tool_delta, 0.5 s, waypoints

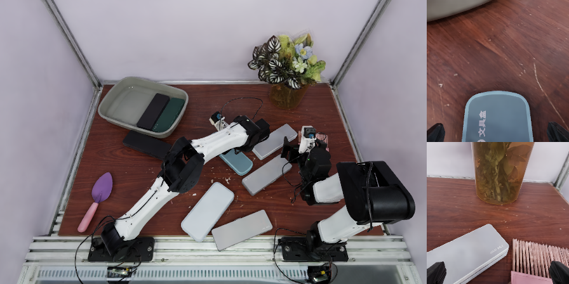R 316 747 473, 5 26 96, 100 -7 -3, 94. L 17 798 515, -49 68 55, 74 -1 67, 94. Camera 846, 0 85 53, 100 0 0

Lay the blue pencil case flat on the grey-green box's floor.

R500500500 L480501519500500500501
